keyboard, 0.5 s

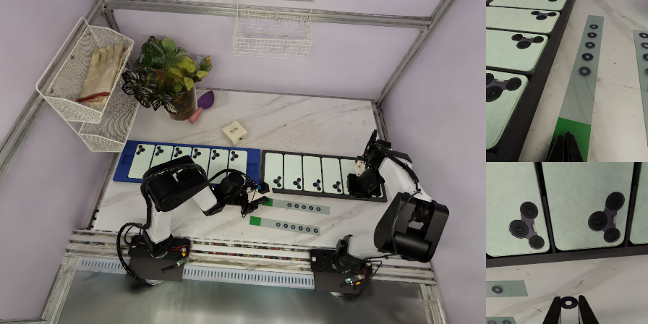R 416 849 350, -1 100 -1, 98 1 -18, 13. L 106 906 348, 87 48 10, 10 2 -99, 2. Camera 919, 2 87 49, 100 -2 0

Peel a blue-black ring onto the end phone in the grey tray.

R> d61 w24 x7 L> x1
